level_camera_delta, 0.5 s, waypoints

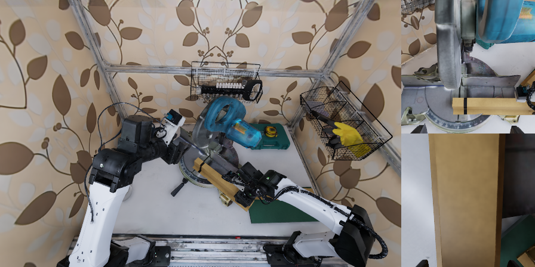R 203 796 306, -18 97 17, 68 -1 73, 62. L -58 462 359, 58 52 64, 74 -1 -67, 65. Camera 909, 1 76 65, 100 -2 0

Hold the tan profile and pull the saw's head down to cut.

R513494489531498534499 L500500500500500500501
